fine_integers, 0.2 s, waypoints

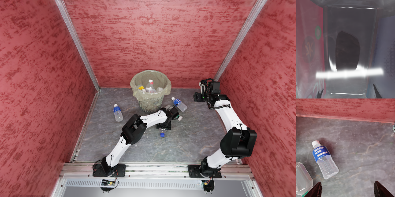R 455 -314 232, 71 3 -71, 9 -100 4, 65. L 298 -59 24, 14 -2 -99, -10 -99 0, 60. Camera -126 68 903, 63 -1 -77, 1 -100 1
45472,-31403,23242,28940,1493,12048,6485,29764,-5865,2404,31207,-1611,2250,5970

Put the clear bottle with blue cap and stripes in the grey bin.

46977,-29432,22380,29299,2719,11593,6370,29378,-5680,3336,31281,-1766,2381,1977
